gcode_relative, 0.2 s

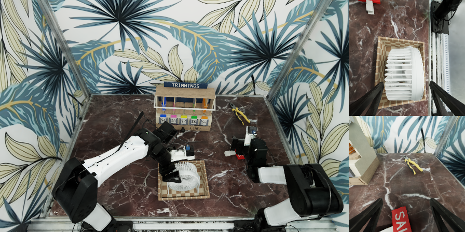R 381 -305 78, 91 -8 -40, -8 -100 2, 89. L 194 26 132, -18 -53 -83, -97 -6 24, 89. Camera -115 58 879, 62 -2 -78, -1 -100 2

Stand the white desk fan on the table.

T2 G91 G1 X-2.9 Y-1.2 Z-4.7 A0.4 B0.2 C-0.4 S88.8
